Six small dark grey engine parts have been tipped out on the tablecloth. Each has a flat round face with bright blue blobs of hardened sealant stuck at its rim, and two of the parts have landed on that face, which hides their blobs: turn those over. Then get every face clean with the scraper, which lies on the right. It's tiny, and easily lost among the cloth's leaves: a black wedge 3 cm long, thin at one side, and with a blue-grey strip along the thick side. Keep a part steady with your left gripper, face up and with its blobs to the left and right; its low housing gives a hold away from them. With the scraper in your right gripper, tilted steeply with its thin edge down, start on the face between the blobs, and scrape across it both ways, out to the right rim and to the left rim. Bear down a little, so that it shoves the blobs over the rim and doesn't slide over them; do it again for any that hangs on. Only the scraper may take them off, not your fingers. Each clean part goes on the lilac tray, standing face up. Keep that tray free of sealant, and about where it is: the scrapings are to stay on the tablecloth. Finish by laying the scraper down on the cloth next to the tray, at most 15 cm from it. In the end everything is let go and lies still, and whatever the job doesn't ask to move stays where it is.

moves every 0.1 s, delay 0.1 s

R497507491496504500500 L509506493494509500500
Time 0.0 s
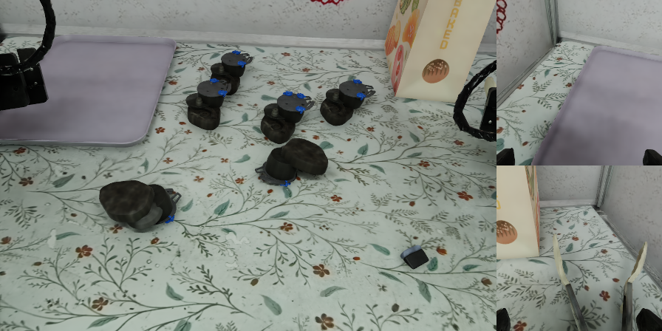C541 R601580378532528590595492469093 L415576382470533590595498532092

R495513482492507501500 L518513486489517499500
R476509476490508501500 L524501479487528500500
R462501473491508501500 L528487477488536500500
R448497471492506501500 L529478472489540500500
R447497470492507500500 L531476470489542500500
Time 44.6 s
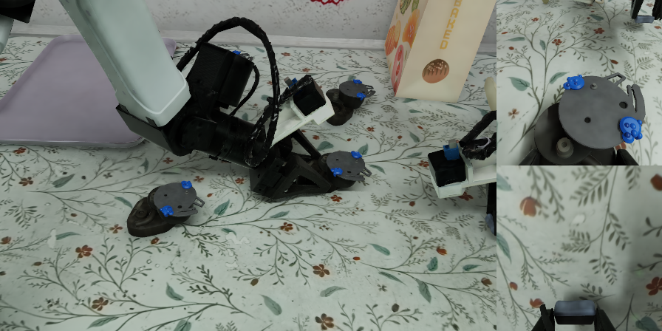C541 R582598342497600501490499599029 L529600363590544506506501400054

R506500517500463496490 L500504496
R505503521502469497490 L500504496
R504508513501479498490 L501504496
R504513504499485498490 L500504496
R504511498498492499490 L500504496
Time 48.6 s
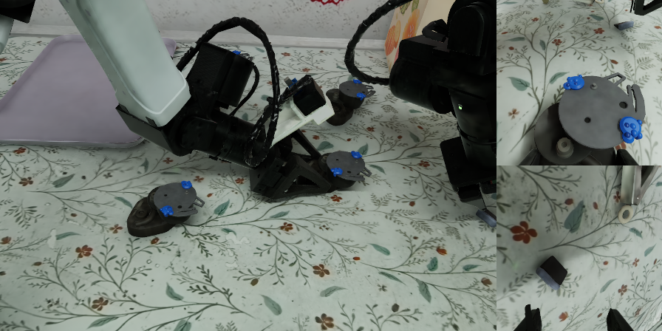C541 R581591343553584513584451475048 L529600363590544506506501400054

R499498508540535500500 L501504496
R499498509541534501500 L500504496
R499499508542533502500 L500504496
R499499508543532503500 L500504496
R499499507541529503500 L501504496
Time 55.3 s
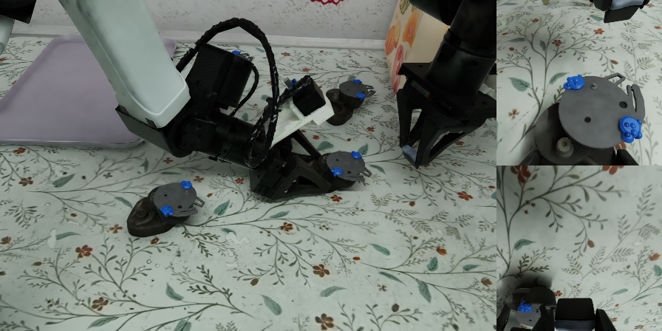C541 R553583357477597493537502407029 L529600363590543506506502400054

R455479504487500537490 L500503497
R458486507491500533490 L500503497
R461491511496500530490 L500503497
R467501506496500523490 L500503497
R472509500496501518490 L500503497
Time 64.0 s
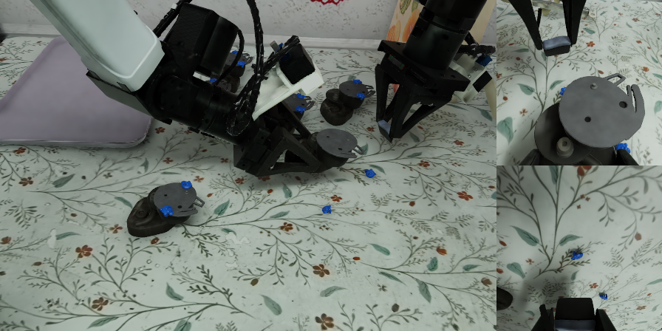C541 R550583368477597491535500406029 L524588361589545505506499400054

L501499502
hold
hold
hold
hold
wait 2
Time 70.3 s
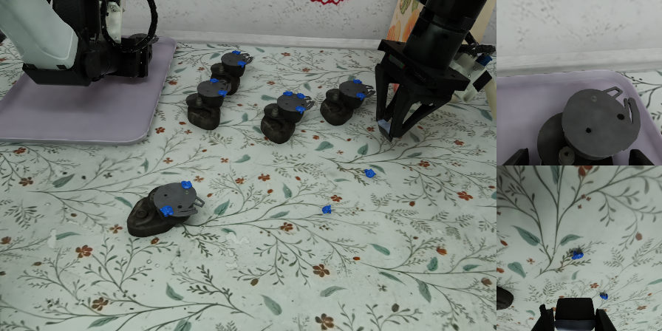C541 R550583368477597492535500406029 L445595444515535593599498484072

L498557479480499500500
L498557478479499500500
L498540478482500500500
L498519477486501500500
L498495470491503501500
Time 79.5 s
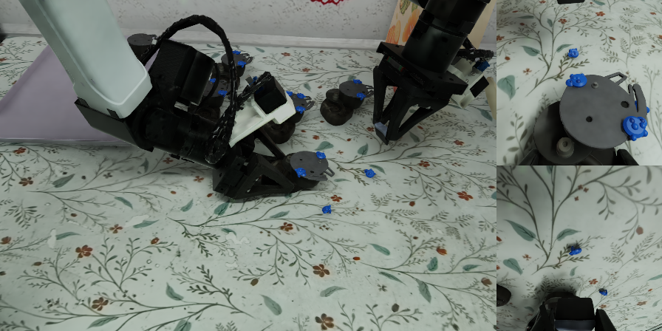C541 R547584366469595489533500406029 L517600362589545507508499400054

R445487483494501529490 L506496493504505495490
R447492484495500526490 L502504492500503499490
R458508485494500519490 L503503494
R468521487494500513490 L505501497499502499490
R479514492497499508490 L503505496498502500490
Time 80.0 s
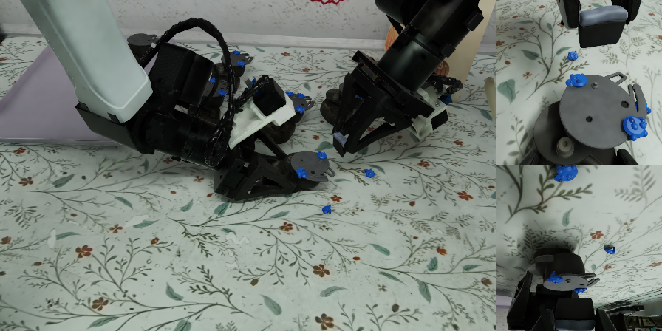C541 R532585359447583483533501405029 L517600362589544507508500400054

R487505497499498505490 L502508494497501501490
R491500500500498503490 L502508494497501501490
R492500499499499503490 L502508494498501501490
R492500499499499503490 L502508494498502501490
R492501499499499503490 L502508494498502501490
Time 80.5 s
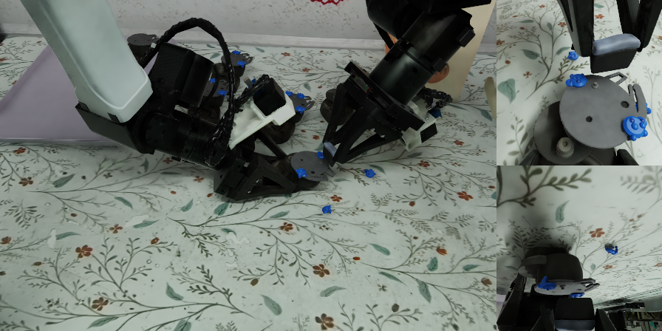C541 R530586359445582482533502406029 L517600362589544507508500400054

R493501499499499503490 L502508494498502501490
R493501498498499502490 L502508494498502501490
R494501498 L502508495498501501490
R495502499 L502507495498501501490
R497502501 L502507495498501501490
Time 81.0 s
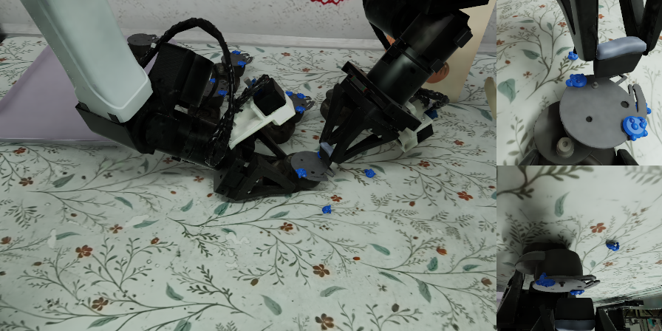C541 R529586358444581481534501406029 L517600362589544507508500400054

R499500502 L502508495
R499498502 L502508495
R500498502 L502507495
L502507495
L502508495
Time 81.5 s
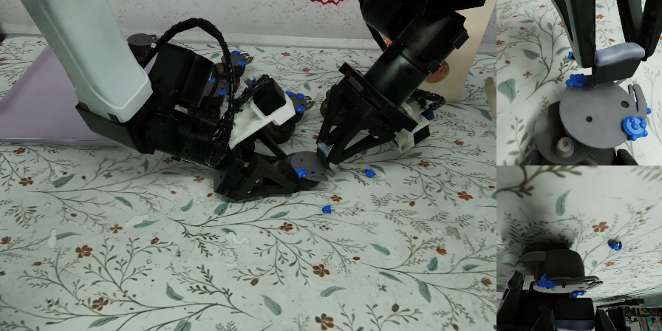C541 R528586358444580481534501406029 L517600362589544507508500400054

L502507495
L502508495
R494501504501497505490 L501502498499501499490
R487501508501495510490 L500496501500500496490
R490508504499496509490 L500496500500500496490
R497514497497498507490 L501496500500500496490
R499508491497499503490 L497505498497498500490
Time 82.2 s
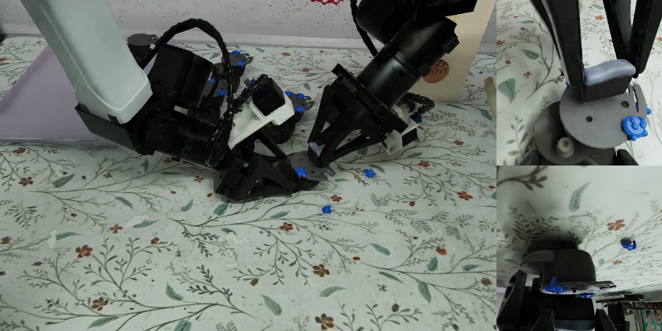C541 R526587360440577479536502407029 L517600362590543507508499400054

R499504488498500501490 L494514497495497503490
R496500484497500501490 L493517496494497504490
R495500477496499501490 L492520496493496505490
R496502469491498499490 L489526494492495507490
R498504464487497498490 L487531493490494509490
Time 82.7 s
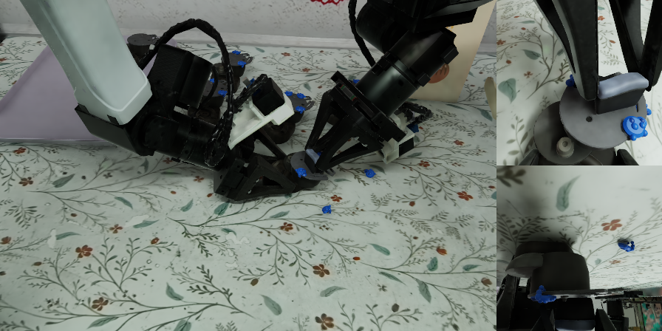C541 R524588356438574476536500407029 L517600362590543507509499400054

R498504460483497499490 L484538492489493512490
R495504450477496500490 L481544491487492514490
R492500444474495502490 L479547490486491515490
R489497437471495503490 L477551489485490517490
R487495439472495504490 L476552489485490518490
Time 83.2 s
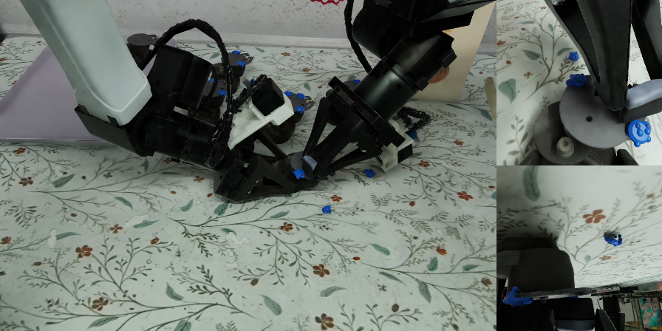C541 R521589348438570465540490409029 L517600362590543507508499400054

R494492461480498503490 L475554489485489518490
R499493479487501502490 L484532500492491512490
R502496485490501501490 L494510511499493506490
R505487512505503499490 L498498512502495502490
R509477538520505498490 L503487512505498498490
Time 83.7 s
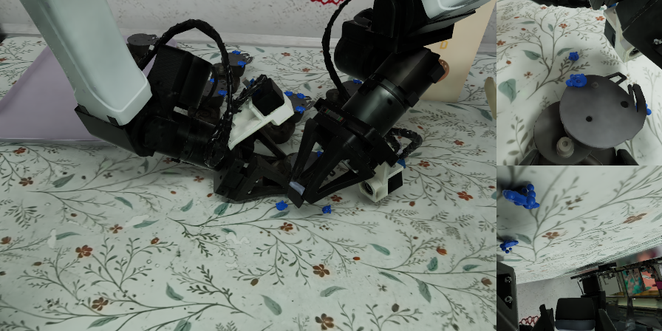C541 R518586340436563455543480412029 L517600362590543507509499400054

R519490559529506484490 L505483510505500496490
R529506572535507471490 L506480508505501495490
R527516553527505466490 L506480509505501495490
R522520531517503466490 L506480509505501495490
R516522515509502475490 L506480509505501495490
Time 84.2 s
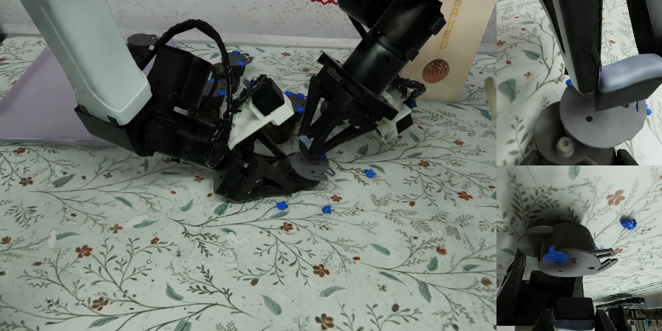C541 R523584360449584482536501407029 L517600362590543507509499400054

R511522506505501484490 L506480509505501495490
R519517502503501483490 L500496503500499499490
R526513502503502480490 L495512498495498503490
R527511504505502477490 L492519494493497505490
R527510506507501474490 L490525490491497507490
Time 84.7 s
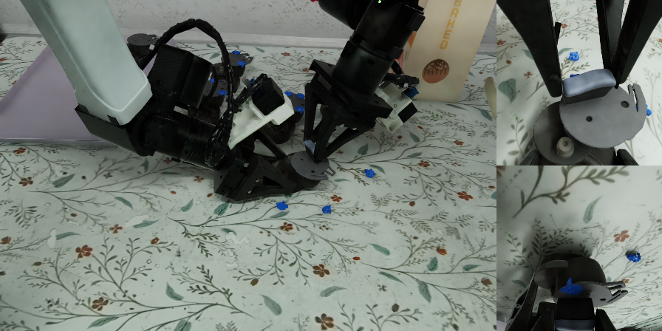C541 R526588362467594488536500407029 L517600362590543507509498400054

R531511508506502476490 L487531487488496509490
R535513510505503478490 L484537484486496511490
R543515512505503478490 L480544479483495513490
R550516515506504476490 L476551474480495515490
R557516518508504474490 L474556471478494517490
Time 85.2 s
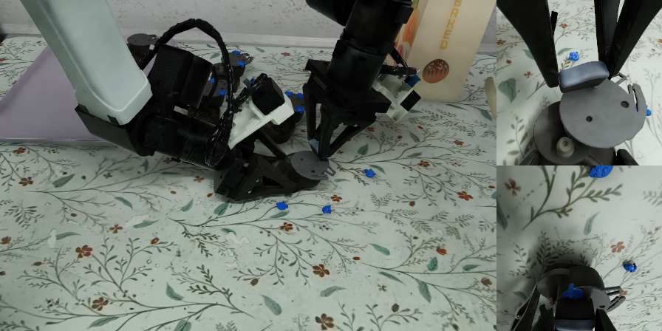C541 R527588363476597491537500407029 L517600362590543507509498400054

R564517522509504471490 L471561467476494519490
R568517523510505469490 L469563465475494520490
R571516525510505467490 L468564464474494520490
R572517525511506467490 L477545475481496514490
R573516526511506467490 L486526485488497508490
R550498517507501481490 L493512493494499504490
R514474501502494499490 L499498500500500500490
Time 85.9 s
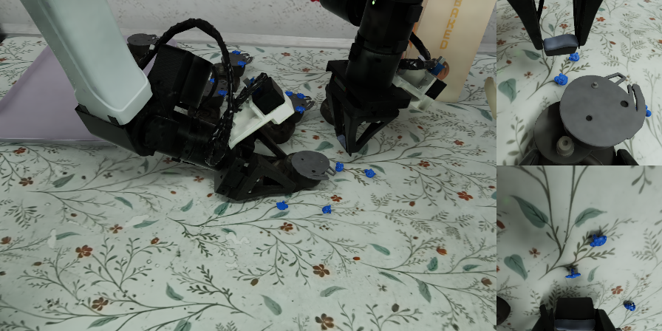C541 R539590369493600499531501405029 L517600362590543507509498400054

R495471493496493512490 L501477504506503496490
R489474492493495520490 L504456508512505492490
R494482492494497516490 L494452500507504495490
R500488493496498509490 L485449490502504498490
R501490495499498504490 L485451494503503498490
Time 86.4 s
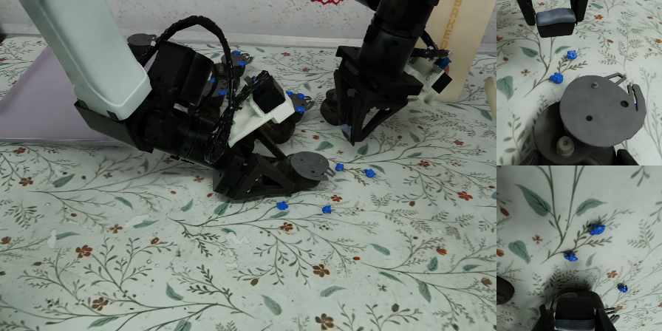C541 R538585369480598493535500406029 L516599361589546505509494401054

R502491496 L488458502506501497490
R504492497 L494468506508502495490
R505492498 L499474505508502494490
R505493499 L501471505509503493490
R505495499 L503469506511504492490
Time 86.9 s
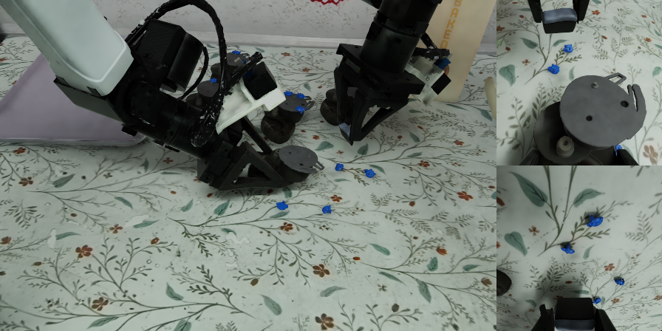C541 R537584368477597491537500407029 L512595359586551505511490401054

R504499500 L503468506511504491490
R504502500 L504467507511504491490
R502503500 L504468506511504491490
R502503499 L505471505509504491490
R501502499 L506479502507504492490
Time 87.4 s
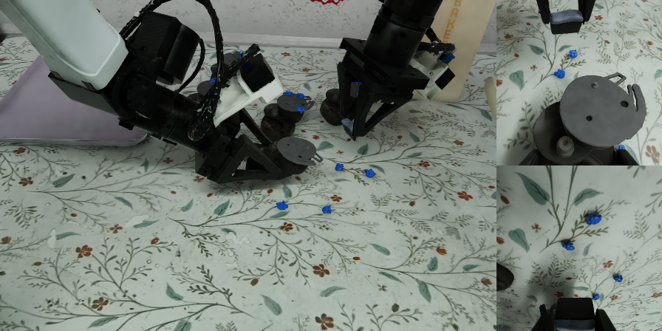C541 R537582368477597492537501407029 L512590361587548508511496401054

R501502500 L505489499503504495490
L503497498501503498490
L501500498
hold
L500502500
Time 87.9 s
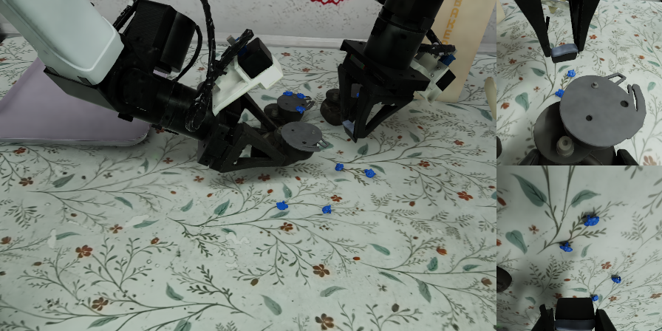C541 R538583367477597492537501407029 L513587361590543506507499400054

L500502501
L500502501
L500502501
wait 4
R511502497499499499490 L495495505498496501490
R523504493498497499490 L489488510497493501490
R530502497499499499490 L475475524497487501490
R530497503501500500490 L463461538499481500490
R517493504503499501490 L451461551501476500490
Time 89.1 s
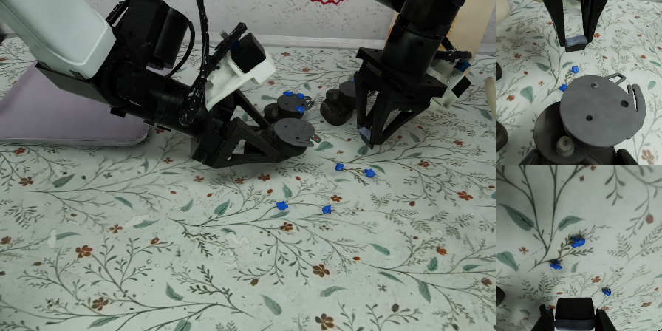C541 R546585368478597490535499406029 L507583364589544511514495401054

R507494500502498501490 L445468558502474500490
R501496497 L440490559498474502490
R499497496 L437510557493473504490
R499497496 L436514556492473504490
R499497496 L435516557492472503490
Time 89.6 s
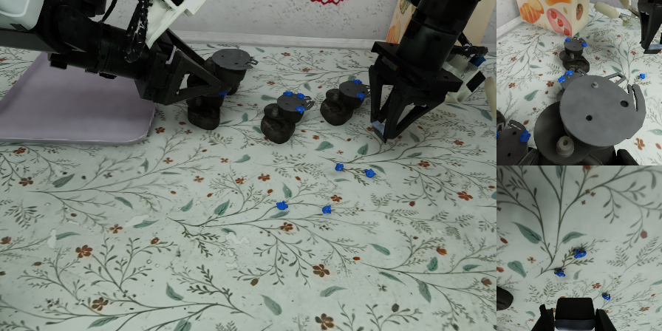C541 R548584369478597492536500407029 L487574385584542536540498408054

R499498496 L434513557493472503490
R499498497 L434508559495472503490
R499499498 L433505560496472503490
L433504560497472502490
L431505559496471502490
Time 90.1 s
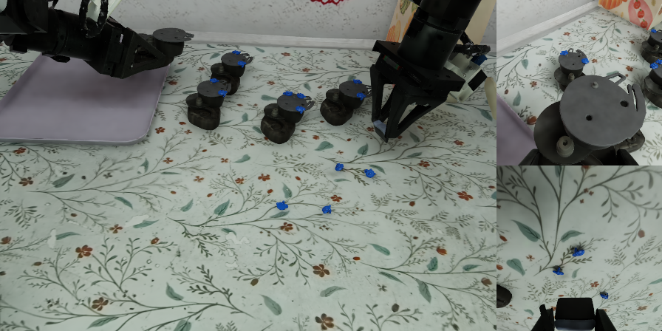C541 R548583368478597492536501407029 L463577406568546557566494425054

L430506558496470502490
L429505557496470502490
L428503557496470502490
L425499560498469503490
L423495561500468503490
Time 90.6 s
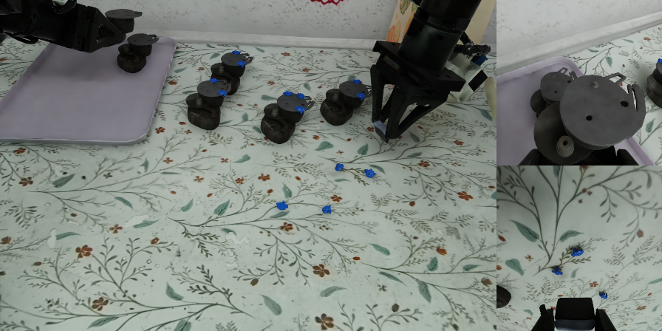C541 R548583368478597492536500407029 L437579429547549573587491451054

L434498555505467504490
L446503549509468504490
L468524529507473504490
L481539517505478503490
L489527510505485503490
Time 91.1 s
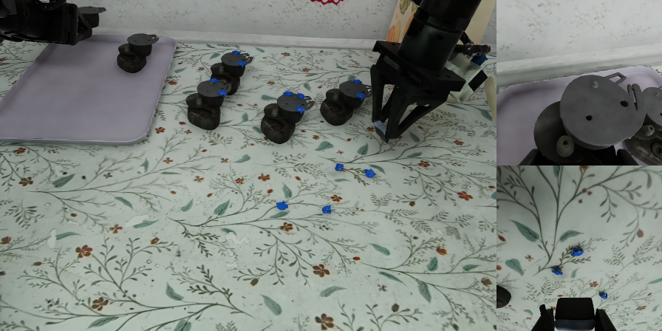C541 R548583368478597492536500407029 L420589441524552582597491477054

L493512507505490503490
L492493510508492504490
L489480514510492505490
L488478515511492506490
L489479514510492505490
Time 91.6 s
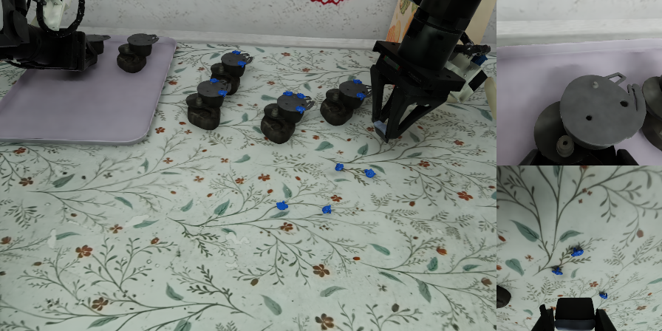C541 R548583368478597492536500407029 L422597439523556580597489479054

L488479514510492505490
L489479514510492505490
L489480513510492505490
L491482511509494505490
L493484509507495504490
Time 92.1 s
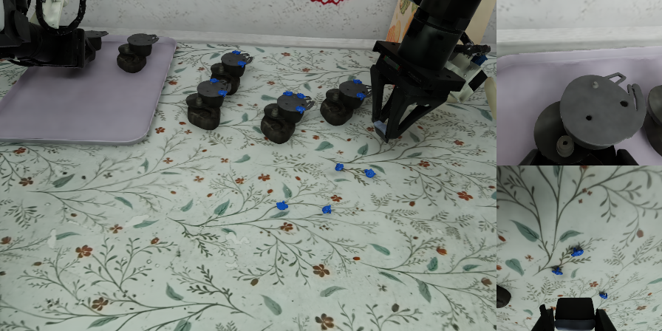C541 R548583368478597492536500407029 L421596441519554582598492483054

L495488506505497503490
L496490504504498502490
L498491503503499501490
L499491503504500501490
L500490503504501500490
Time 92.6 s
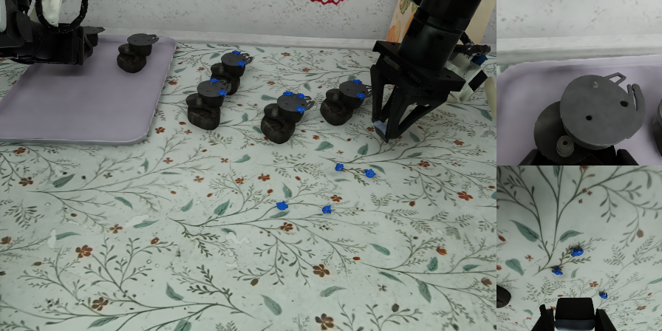C541 R548583368478597492536500407029 L419595442515552584599495486054

L500490503504501500490
L500490503504501500490
L500489504504501500490
L500490503504501500490
L500490504503501500490
L500490503503501500490
L500498503503501500490
L500506502
L499513502
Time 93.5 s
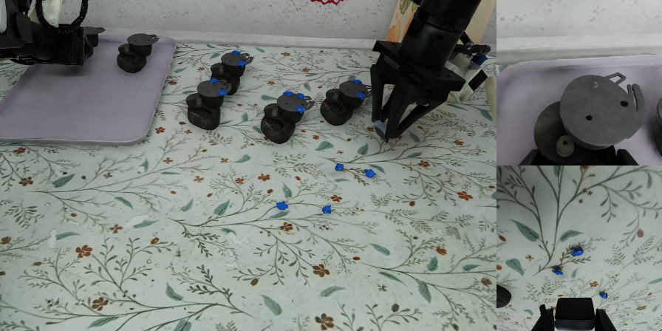C541 R548583368478597492536501407029 L419595442515552584599494485054

L499522502
L499533498498499500490
L499544494494499500490
L499556487489498499490
L499565481484498498490
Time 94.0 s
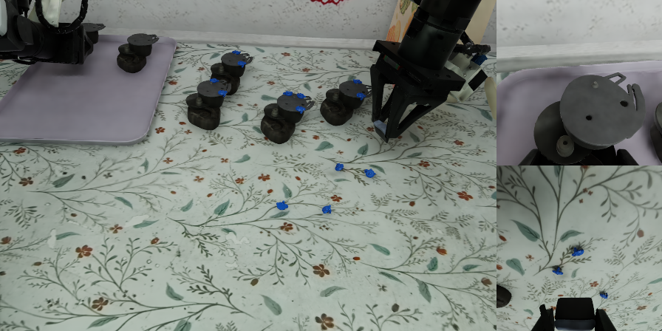C541 R548583368478597492536501407029 L419595442515550586599495485054

L499560482485498498520
L498551485488498499520
L498547487489498499518
L499559480482497498500
L499561479481497498500
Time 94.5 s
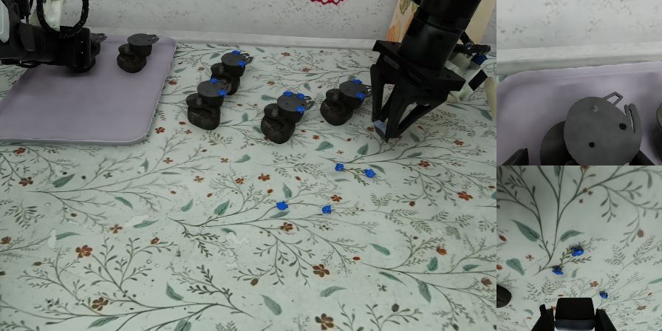C541 R548583368478597492536501407029 L420594443516546587599496484073

L498562479481497498500
L498545477483498498500
L498529475486499499500
L501516465487500499500
L505500457489501500500
L511486455492499500500
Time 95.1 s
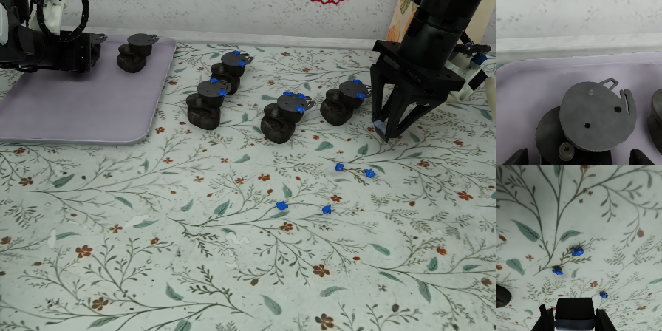C541 R548583368478597492536501407029 L421594438516549586599495484073

L516481456495498501500
L529492455494498500500
L540506453492499500500
L556517453490500500500
L563520452489501500500
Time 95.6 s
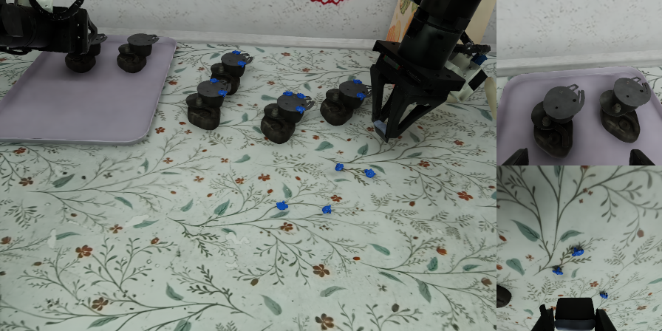C541 R548583368478597492536501407029 L429578425515542589599498484073

L564520453490500500500
L562519453491499501500
L560520454491499501500
L558522454490499502500
L556522454490498503500
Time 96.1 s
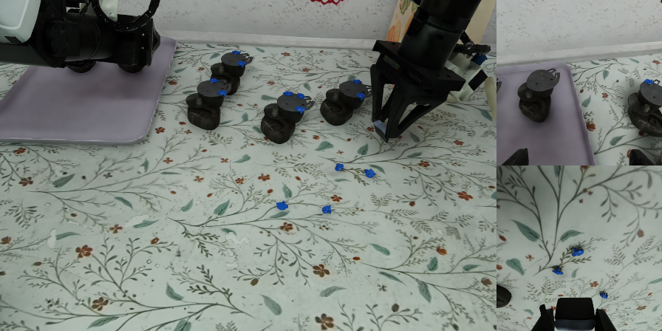C541 R548583368478597492536501407029 L463573408524539589597497475073

L555523454490498504500
L554526453488498505500
L552528453487497507500
L551535457487498508500
L549543460487498510500
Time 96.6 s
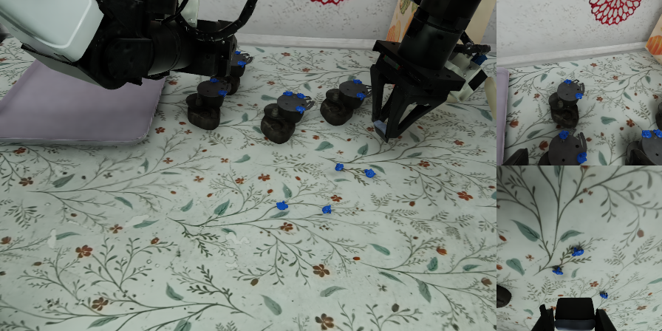C541 R548583368478597492536501407029 L491568394531535588595495468073

L541547469491499508500
L535549477494500507500
L519566482494500509500
L508576484494501512500
L497573488492500512500
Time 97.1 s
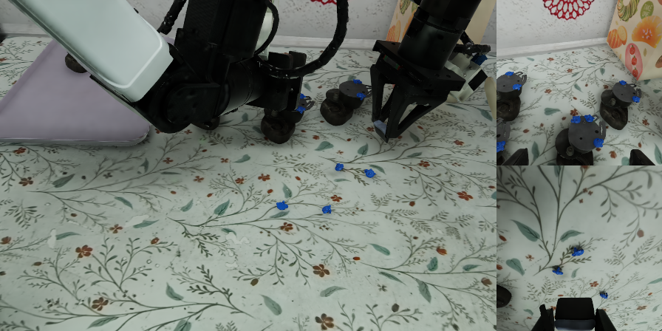C541 R548583368478597492536501407029 L513574384539532586592493461073

L491568488490500512500
L489551490491500511500
L489543490491500511500
L488544489490500512500
L488547488489500513500
